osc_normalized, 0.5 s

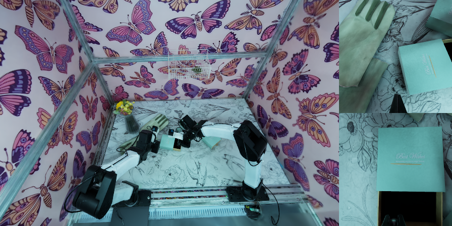R 288 35 61, 7 47 -88, 97 -22 -5, 12. L 296 183 82, 64 -28 -72, -40 -92 -1, 0. Camera -148 90 872, 65 0 -76, -3 -100 -2

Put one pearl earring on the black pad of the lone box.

[0.003, 0.003, 0.004, -0.001, 0.007, -0.001, 0.86, 0.000, 0.000, 0.000, 0.000, 0.000, 0.000, 1.00]
